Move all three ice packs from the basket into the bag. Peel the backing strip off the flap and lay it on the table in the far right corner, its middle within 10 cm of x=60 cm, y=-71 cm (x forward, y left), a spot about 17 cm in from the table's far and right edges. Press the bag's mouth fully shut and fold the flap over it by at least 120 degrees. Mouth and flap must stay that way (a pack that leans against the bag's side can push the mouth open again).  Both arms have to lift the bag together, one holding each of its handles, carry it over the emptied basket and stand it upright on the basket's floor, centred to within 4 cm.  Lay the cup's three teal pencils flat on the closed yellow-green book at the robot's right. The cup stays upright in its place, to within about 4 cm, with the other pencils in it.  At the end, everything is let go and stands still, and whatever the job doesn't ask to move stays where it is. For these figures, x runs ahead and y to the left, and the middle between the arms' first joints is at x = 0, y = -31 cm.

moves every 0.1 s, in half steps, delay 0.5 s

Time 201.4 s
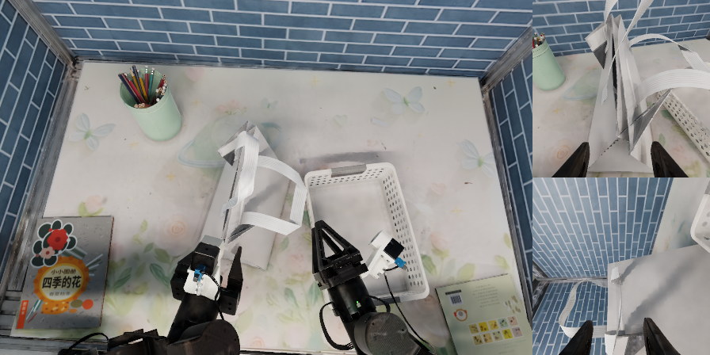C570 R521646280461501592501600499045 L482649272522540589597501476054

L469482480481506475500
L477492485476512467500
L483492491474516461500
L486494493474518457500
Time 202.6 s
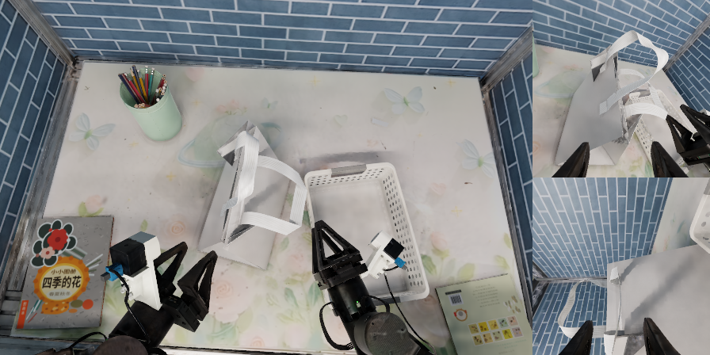C570 R521646280461502592501600499045 L474630267544534583586457471054

L529476514483528441500
L533476516483532443500
L537478518481534443500
L539480518479538443500
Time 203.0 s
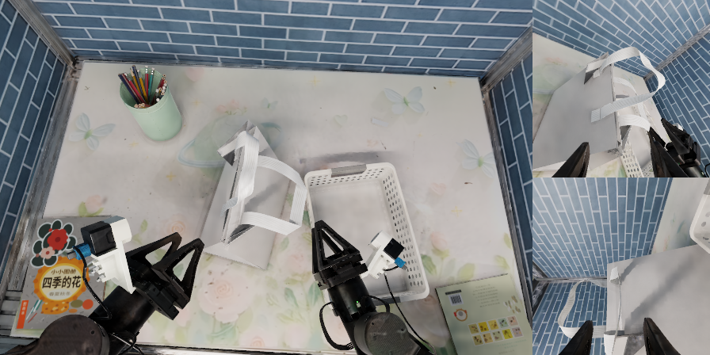C570 R521646280461502592501600499045 L471626271554526580571435473054

L541482518477540445500
L541478518477542447500
L541478514477546449500
L539480510477548451500
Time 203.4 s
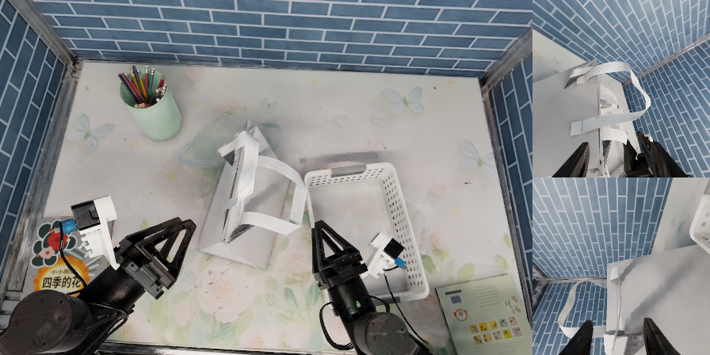C570 R521646280461502592501600499045 L471622277563515576550417475054

L536480506478550455500
L536478502480552457500
L528478493486542469500
L525472489489540473500
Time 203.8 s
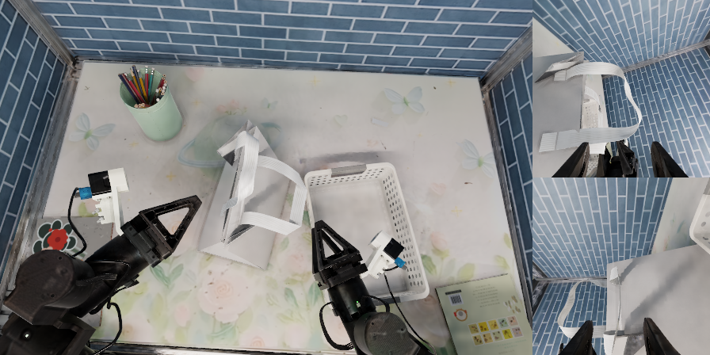C570 R521646280461502592501600499045 L474622284574509567527405483054

L523466487493538474500
L522472495491536478500
L516480493493528484500
L511480489495528486500
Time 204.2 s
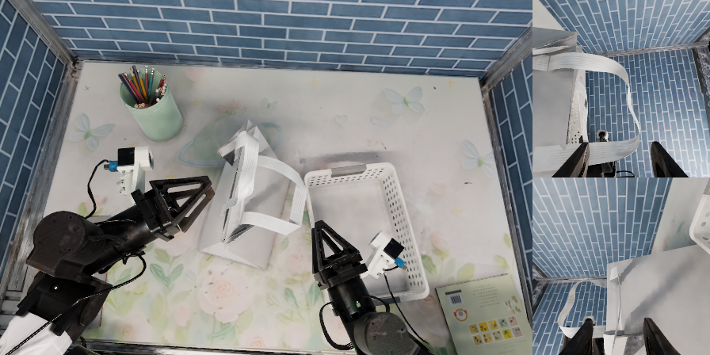C570 R521646280461502592501600499045 L478624291585502553506400495054

L512480491497528488500
L512486497493528488500
L512492497491530488500
L510490491493526490500
